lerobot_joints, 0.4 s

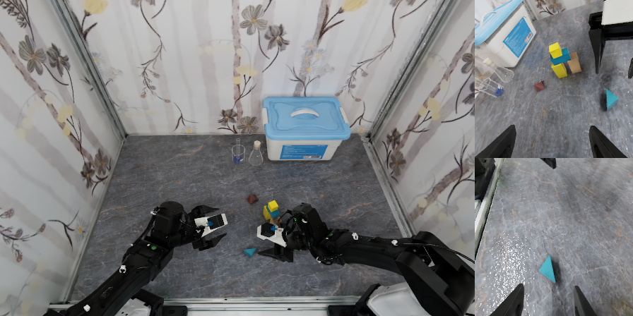R joints 39 82 28 11 -34 -30, 195 -23 79, 10 81 -57, 99 -12 1, 47. L joints -21 55 22 2 31 43, 239 117 151, 48 -75 -45, -86 -31 -41, 75. Camera -124 61 905, 63 0 -77, 0 -100 0
{"right_j1.pos": 39.2, "right_j2.pos": 82.4, "right_j3.pos": 27.8, "right_j4.pos": 11.0, "right_j5.pos": -34.4, "right_j6.pos": -29.7, "right_grip.pos": 50, "left_j1.pos": -20.5, "left_j2.pos": 54.9, "left_j3.pos": 21.7, "left_j4.pos": 2.5, "left_j5.pos": 31.4, "left_j6.pos": 43.4, "left_grip.pos": 80}

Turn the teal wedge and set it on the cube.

{"right_j1.pos": 36.8, "right_j2.pos": 90.7, "right_j3.pos": 34.7, "right_j4.pos": 4.1, "right_j5.pos": -43.5, "right_j6.pos": -41.6, "right_grip.pos": 49, "left_j1.pos": -20.0, "left_j2.pos": 54.5, "left_j3.pos": 21.5, "left_j4.pos": 2.9, "left_j5.pos": 34.0, "left_j6.pos": 45.2, "left_grip.pos": 80}
